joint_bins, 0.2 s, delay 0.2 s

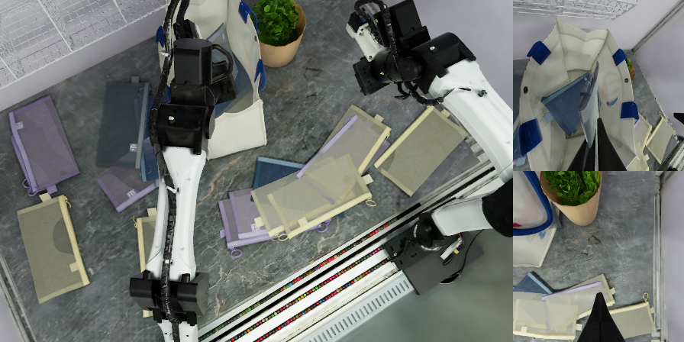R joints -3 85 77 -55 -2 -4, 362 -320 194, 45 1 -89, 1 -100 0, 0. L joints -36 128 140 -56 2 -21, 479 -39 262, 54 -44 -71, -35 -89 29, 3. Camera 102 87 1010, 22 -13 -97, -51 -86 0

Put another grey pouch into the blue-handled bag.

128 128 128 128 128 128 0 129 128 130 127 129 128 60
